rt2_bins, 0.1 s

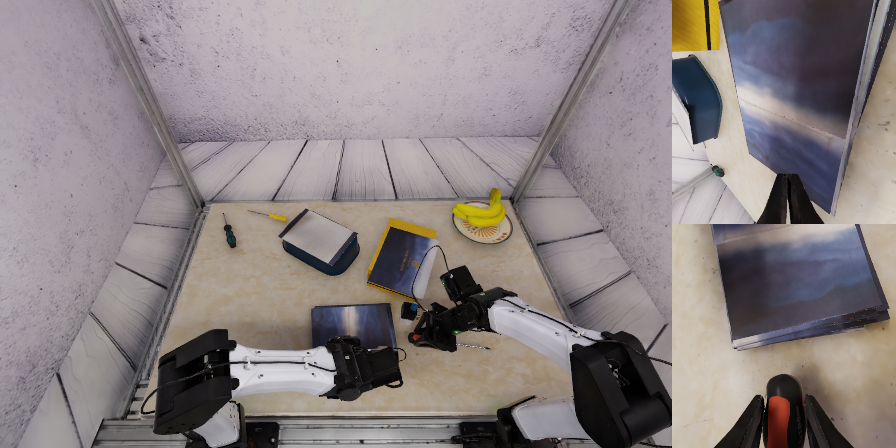R 216 -137 56, 5 54 -84, 98 -17 -5, 30. L 181 53 79, 66 3 -75, -75 -2 -66, 0. Camera -130 58 880, 66 1 -75, 0 -100 -2

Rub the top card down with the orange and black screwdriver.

0 131 150 131 120 130 132 255 128 130 124 129 128 128 255
